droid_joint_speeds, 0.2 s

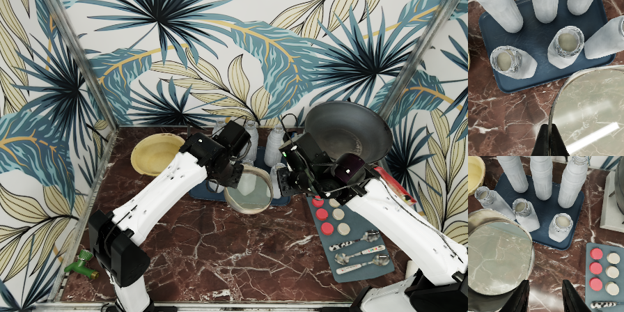R joints 44 85 95 -66 17 23, 296 -95 281, 56 16 -81, 25 -97 -1, 35. L joints -40 102 106 -71 -9 -16, 334 69 227, 38 -11 -92, -36 -93 -4, 4. Camera -97 51 884, 61 -1 -79, 0 -100 1

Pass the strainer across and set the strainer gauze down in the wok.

[0.06, 0.05, 0.05, -0.04, 0.04, 0.07, 0.62, -0.08, 0.03, 0.01, -0.02, -0.05, -0.04, 1.00]
